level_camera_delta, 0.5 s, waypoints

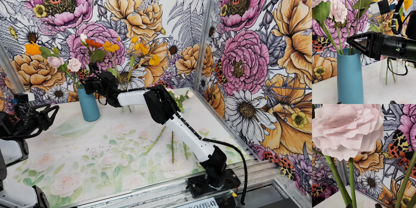R -374 381 763, -84 -12 53, 51 13 85, 23. L -424 389 533, 35 -7 93, 94 -1 -35, 45. Camera 633, 0 57 82, 100 0 0

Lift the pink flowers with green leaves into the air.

R571470466494504499495 L500500501500500500501
